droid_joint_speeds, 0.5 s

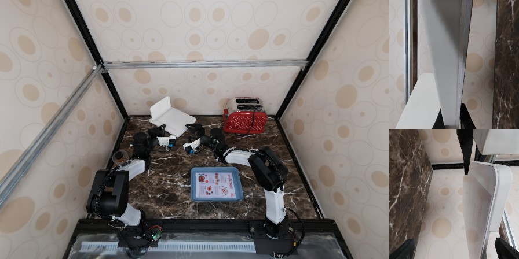R joints 37 118 70 43 -19 -89, 437 85 194, 57 82 -7, 8 3 100, 93. L joints -3 89 40 45 21 88, 448 220 221, 91 -41 -6, -8 -2 -100, 14. Camera -125 48 884, 64 1 -76, 0 -100 0

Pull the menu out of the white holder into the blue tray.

[0.00, -0.01, -0.02, 0.01, -0.01, 0.00, 0.57, 0.00, 0.00, 0.00, -0.01, -0.01, 0.00, 1.00]
